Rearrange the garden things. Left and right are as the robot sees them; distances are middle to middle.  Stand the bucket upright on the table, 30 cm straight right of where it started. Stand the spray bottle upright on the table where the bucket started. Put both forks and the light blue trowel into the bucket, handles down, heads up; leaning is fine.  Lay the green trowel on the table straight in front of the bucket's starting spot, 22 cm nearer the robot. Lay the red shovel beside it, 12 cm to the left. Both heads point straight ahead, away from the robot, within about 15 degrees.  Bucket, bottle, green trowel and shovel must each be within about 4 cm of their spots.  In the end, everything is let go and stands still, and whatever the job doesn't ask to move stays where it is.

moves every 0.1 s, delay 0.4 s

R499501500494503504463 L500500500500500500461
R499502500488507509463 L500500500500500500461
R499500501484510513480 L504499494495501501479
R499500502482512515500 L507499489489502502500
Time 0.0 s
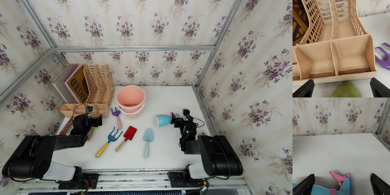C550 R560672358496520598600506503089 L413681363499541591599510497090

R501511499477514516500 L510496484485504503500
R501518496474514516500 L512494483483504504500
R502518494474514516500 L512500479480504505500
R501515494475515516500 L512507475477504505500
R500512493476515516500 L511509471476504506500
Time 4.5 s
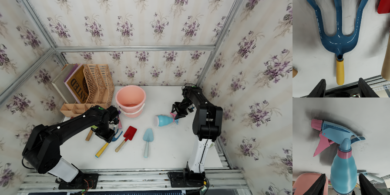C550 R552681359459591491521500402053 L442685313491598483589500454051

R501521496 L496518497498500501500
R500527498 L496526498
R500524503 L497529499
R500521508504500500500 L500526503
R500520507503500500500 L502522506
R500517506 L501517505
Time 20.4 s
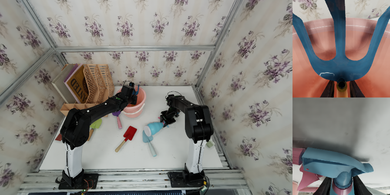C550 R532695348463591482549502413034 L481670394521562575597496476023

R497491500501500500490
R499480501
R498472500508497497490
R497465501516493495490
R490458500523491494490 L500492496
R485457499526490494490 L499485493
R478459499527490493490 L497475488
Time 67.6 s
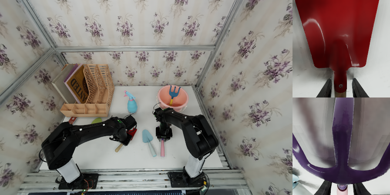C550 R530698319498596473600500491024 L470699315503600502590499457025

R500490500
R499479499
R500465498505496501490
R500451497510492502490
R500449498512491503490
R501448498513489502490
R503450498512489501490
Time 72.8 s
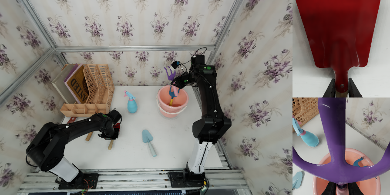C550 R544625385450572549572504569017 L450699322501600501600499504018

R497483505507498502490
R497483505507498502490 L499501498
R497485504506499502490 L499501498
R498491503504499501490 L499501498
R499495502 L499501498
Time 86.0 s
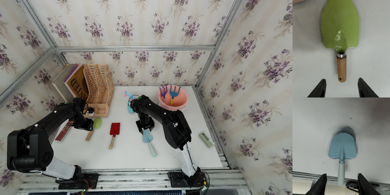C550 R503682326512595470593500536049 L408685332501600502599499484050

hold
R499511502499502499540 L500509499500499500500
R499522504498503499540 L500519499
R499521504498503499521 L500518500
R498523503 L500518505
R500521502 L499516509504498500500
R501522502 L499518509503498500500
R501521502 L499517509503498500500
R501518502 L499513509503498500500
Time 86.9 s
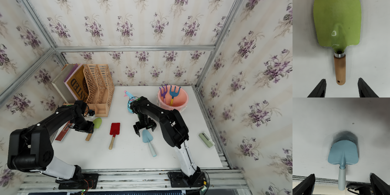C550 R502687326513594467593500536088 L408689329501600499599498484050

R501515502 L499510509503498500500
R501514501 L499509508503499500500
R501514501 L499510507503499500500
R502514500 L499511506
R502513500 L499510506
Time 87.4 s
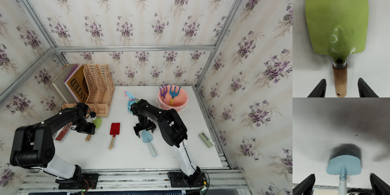C550 R502693326513594467594500535088 L408695329501600499599498484050

R502510500 L499507507
R502507500 L499504506
R502506499 L499502506
R503505499 L499502505
R503505499 L499502505
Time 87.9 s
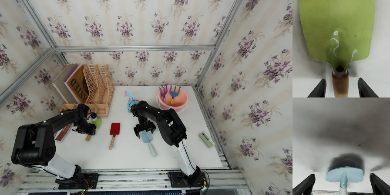C550 R502696327512594468594500535088 L408698330501600500599499485050

R503504498 L499502504
R503503499 L499502503
R502503499 L499501502
R502502499
R502502499
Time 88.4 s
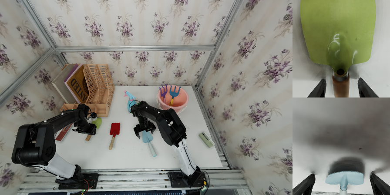C550 R502697327512594468594500535088 L408699331501600501599499484050

R502502499
R502502499
R502502499499501499460 L500500500500499500460
R502502499499501499460 L500500500500499500460
R500502499499500500460 L500500500500500500469
R500502499500500500460 L500500500500500500479
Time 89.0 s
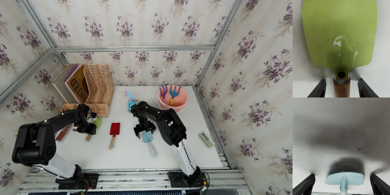C550 R502697327512594468594500534088 L408700331501600502599499485050

R500502499500500500460 L500500500500500500479
R500502499500499500460 L500500500500500500479
R500490499
R500478499
R501469501506503499490 L500492500
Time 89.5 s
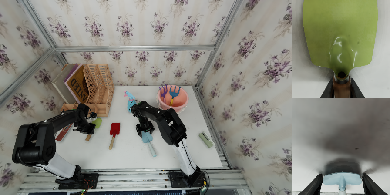C550 R503697327512594467594499533063 L408700331501600502599499486022

R502459503513507497490 L500483500
R505451508521511496490 L503477498
R510444511525512495490 L507470498500500500490
R513444515527512495490 L513468497501500499490
R516446518527513494490 L518467497501500498490
R515460515520510495490 L517473497
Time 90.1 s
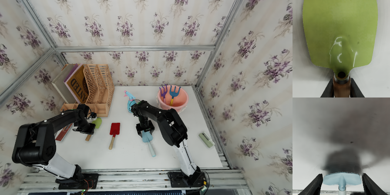C550 R503694327512595471596497529063 L408699331501600501599499486022

R517459515519509495490 L523476495
R519456516520508494490 L529477493500499498490
R519454516520507495490 L531477494
R520447518521507495490 L533477495502498497490
R521443521522508496490 L534478496502497497490
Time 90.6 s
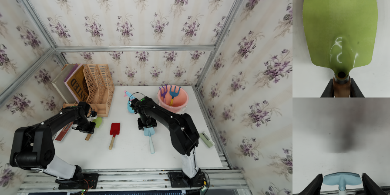C550 R507679332514599495598487512063 L411692329501600498599498487022

R522442522523508496490 L535478496502497497490
R525441521523508495490 L537479497501497497490
R528440521523508495490 L536480497501496498490
R528438522523507495490 L537480497501495498490
R523449517519506496490 L527484497501495498490
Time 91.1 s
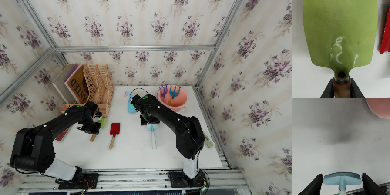C550 R511670336520598509598480502063 L421689326502600496599498486022

R523448516519506495490 L527486497500495498490
R525446516519506495490 L528488497499495499490
R527441519521506495490 L533488498500496499490
R525447516519505496490 L529490498
R526446515519506495490 L527492497499496499490
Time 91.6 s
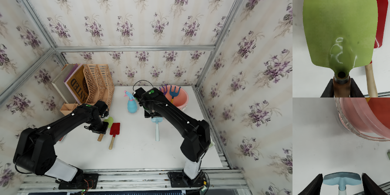C550 R519655344526593527596476489063 L435685325503600497599497488022

R527443515520506495490 L528493497499495500490
R529438518522507494490 L533493498500495500490
R526448514519506495490 L529493497500497500490
R527449514519506494490 L528494497500496500490
R528448515520507494490 L529496497500495500490
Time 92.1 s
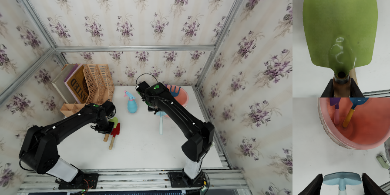C550 R525643350533587538594473479063 L445683324502600496600497492022

R530441518523508493490 L533498497500495500490
R524450514519506494490 L526497497501497500490
R525452515519507493490 L527499497501496499490
R526453518520508492490 L531500498502495499490
R527452520521509492490 L534502499503496499490
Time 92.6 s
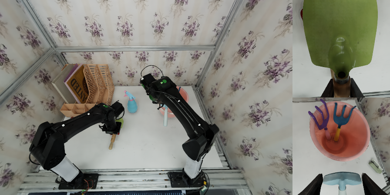C550 R533630356539578549591474468063 L456684324501600496600498496022

R529452525523511491490 L539506497504496499490
R529452529525512491490 L539510497504495498490
R524458524523510493490 L530507500504495498490
R524461526525512493490 L525510502505495498490
R523463528527514493490 L522511502506495498490
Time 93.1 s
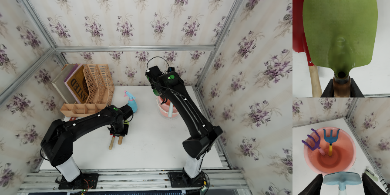C550 R540619361547568557587476457063 L465687321500600495600500499022

R519468522522512494490 L517508503505496499490
R518474524522513494490 L512511501504498500490
R515478522522513495490 L507512501504498500490
R516479522522513495490 L505512501504499501490
R513479515519511497490 L504508500503500501490
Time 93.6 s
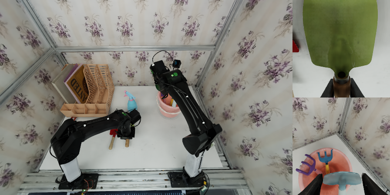C550 R549611372559551562579481441063 L476693320501600497600499504022

R511479512518510497490 L504506501
R509479509517509497490 L503504501
R509481509516509498490 L501504501
R509482509515509498490 L501505500
R509483508515509498490 L500505499
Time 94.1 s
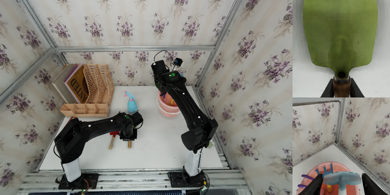C550 R553612380567540562571486431063 L479697319502600499600498507022

R509482506515509498490 L500504500
R509481505515509498490 L500504500
R508481504514508499490 L500503499
R507482502512507499490 L500503499
R505482499510506499490 L500503498
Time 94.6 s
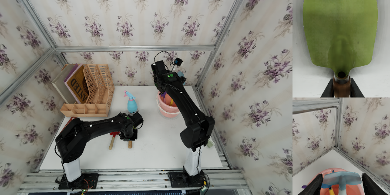C550 R554613385572533561567491426063 L479699320502600500600498507022

R505481497510505499490 L499502498
R505480497509504499490 L499502497
R505479497509504499490 L499502497
R505478496509504499490 L499502497
R505480496508504499490 L499501498
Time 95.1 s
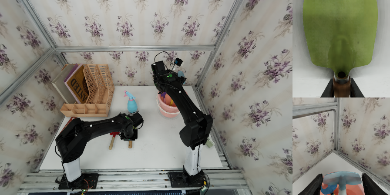C550 R555613387574530560564494423063 L479699320503600501600497507022

R504483496506503500490 L499501498
R502486496504501500490 L499500498
R501490497503500501490 L499501498
R501495498
R501496497
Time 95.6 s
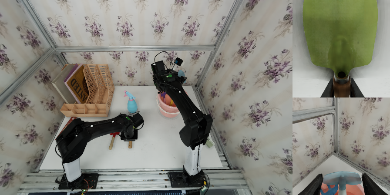C550 R556611387577526559562497421063 L479699320502600502600498506022

R500497497
R500497498
hold
R499502500
R499503501
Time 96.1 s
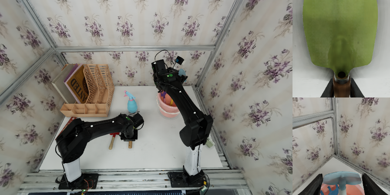C550 R556609387577524559561500420063 L479700320501600502600499506022

R499503501
R499503501
R499503501
R499503501
R499503501
R500503500
R500502500
R500502500
hold
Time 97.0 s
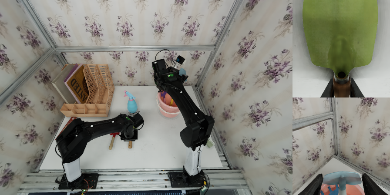C550 R557608387577524559561501421063 L479700320501600502600499506022

hold
R501512500499502501490 L500500499500500500529
R502523500498503503490 L499500499500499500529
R503537501497504505490 L500500500500500500524
R504548503497504506490 L503497503
R504549504497504506490 L504497503
R503551506498504505490 L504492503
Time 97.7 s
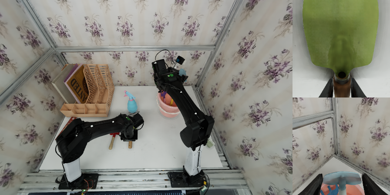C550 R556608386577525559561500421063 L479700320501600502600499506026

R504548508500504505490 L504486503
R504552509500503505490 L504481503
R505553511502502504490 L505471504
R505552513503502503490 L508462507503500497500
R503545513505501503490 L509458508504500496500
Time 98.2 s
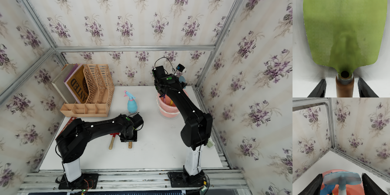C550 R559623385578532554557499418063 L478700319500600500600500506050

R502535514506501503490 L508453507505500495500
R501531513505500502490 L506452506505500495500
R501527512504500501490 L506453506505500495500
R501526511 L506458506505500495500
R501522510 L505464505504500496500
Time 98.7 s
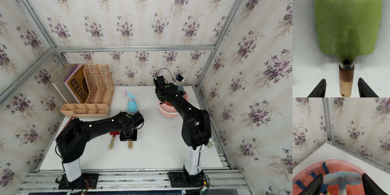C550 R562642386578536551555498417063 L478695318497600497600503506050

R500520510 L505467504504500496500
R500519508 L505469505505500495500
R500518507 L506471506505500495500
R500519506 L506471506505500495500
R500519506 L507470507506500494500
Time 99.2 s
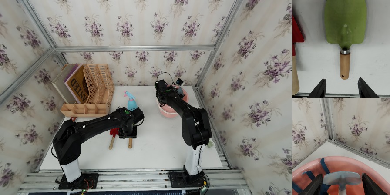C550 R563649388578535552555502417063 L478686318497600497600503506050

R500519506 L507471507506500494500
R500517505 L506474506505500494500
R500515505 L507476507506500494500
R499513505 L507478507506500494500
R499513505 L507479507506500494500
